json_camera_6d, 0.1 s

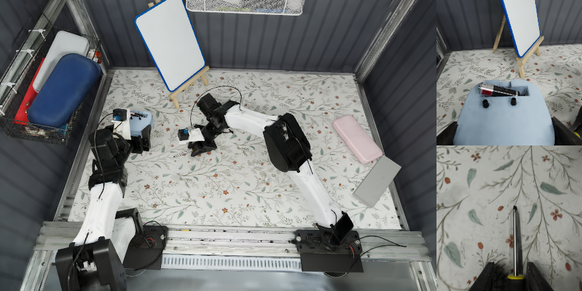R -97 18 997, -63 59 51, -37 -80 47, 30. L -271 -60 857, 12 -65 75, 99 12 -6, 88. Camera 885, 1 -51 -86
{"right": {"position": [-0.097, 0.018, 0.997], "rotation": [-0.683, -0.106, -0.723, -0.370, -0.803, 0.467], "gripper": 0.030}, "left": {"position": [-0.271, -0.060, 0.857], "rotation": [0.054, -0.753, -0.656, 0.991, 0.121, -0.057], "gripper": 0.088}}

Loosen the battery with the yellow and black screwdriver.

{"right": {"position": [-0.099, 0.021, 0.995], "rotation": [-0.671, -0.111, -0.733, -0.382, -0.795, 0.470], "gripper": 0.031}, "left": {"position": [-0.271, -0.060, 0.857], "rotation": [0.056, -0.753, -0.656, 0.991, 0.123, -0.056], "gripper": 0.047}}
